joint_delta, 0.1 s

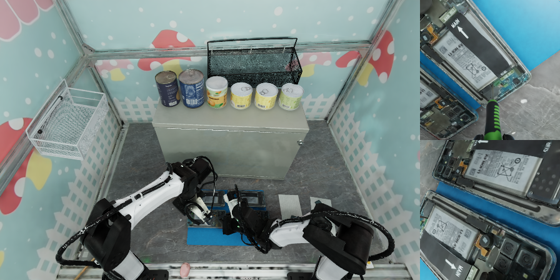R joints 56 98 30 30 -3 42, 215 23 25, 40 66 -63, 39 -75 -54, 0. L joints -38 93 70 -66 -1 96, 228 133 99, -1 0 -100, -74 68 0, 12. Camera -91 35 908, 62 3 -78, 2 -100 -3

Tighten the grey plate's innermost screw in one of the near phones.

R500462513445500498500 L497504498500496497498
